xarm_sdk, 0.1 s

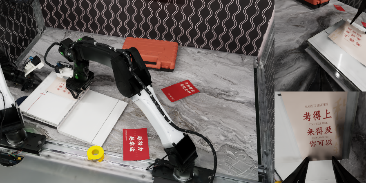R 250 154 66, 4 19 -98, 97 -24 -1, 57. L 293 344 24, 33 -76 -57, -84 -51 20, 0. Camera -569 -286 938, 70 17 -70, 23 -97 0
right.set_servo_cartesian([250.3, 154.4, 66.1, -179.5, -11.4, 76.3])
right.set_gripper_position(514)
left.set_servo_cartesian([292.6, 344.0, 23.8, 160.9, -53.1, -43.1])
left.set_gripper_position(0)

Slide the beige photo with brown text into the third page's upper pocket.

right.set_servo_cartesian([239.0, 149.8, 71.2, -179.4, -9.7, 72.3])
right.set_gripper_position(512)
left.set_servo_cartesian([292.6, 344.1, 23.8, 160.9, -53.1, -43.1])
